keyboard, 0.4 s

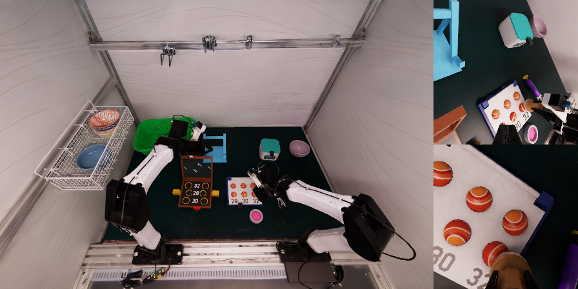R 203 799 389, -11 90 42, 83 -15 54, 23. L -35 632 509, 75 57 33, 66 -62 -42, 0. Camera 874, -1 76 65, 100 1 0

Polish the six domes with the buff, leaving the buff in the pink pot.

R> a52 f6 w1 k1 q7 j4 x23
